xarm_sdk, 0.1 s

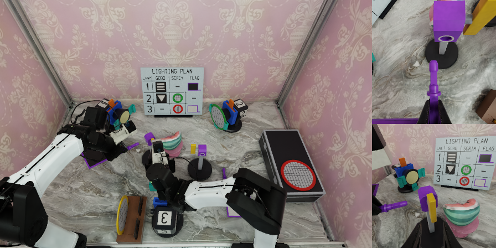R 317 60 174, 94 27 -20, 26 -96 -5, 28. L 341 185 154, 34 -39 -85, -82 -57 -6, 10. Camera -127 -39 879, 63 -1 -77, -1 -100 1
right.set_servo_cartesian([316.5, 59.5, 173.7, -165.4, -78.1, 1.0])
right.set_gripper_position(251)
left.set_servo_cartesian([341.2, 185.5, 154.0, -175.7, -31.2, -57.1])
left.set_gripper_position(88)

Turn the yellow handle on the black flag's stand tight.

right.set_gripper_position(254)
left.set_servo_cartesian([340.3, 169.0, 157.4, -176.8, -34.8, -60.6])
left.set_gripper_position(0)
